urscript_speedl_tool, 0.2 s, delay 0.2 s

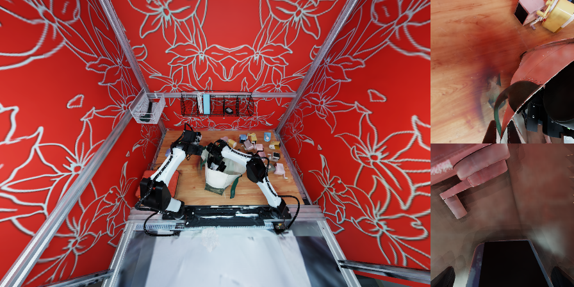R 5 842 445, -16 98 -9, -86 -10 51, 91. L -105 681 502, 29 81 51, 94 -14 -31, 10. Camera 879, 0 77 64, 100 -1 0

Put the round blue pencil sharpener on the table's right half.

speedl(in_tool([0.002, -0.001, 0.003, 0.00, 0.00, 0.00]), a=5) # right
rq_move(0) # right
speedl(in_tool([0.000, 0.000, 0.000, 0.00, 0.00, 0.00]), a=5) # left
rq_move(255) # left
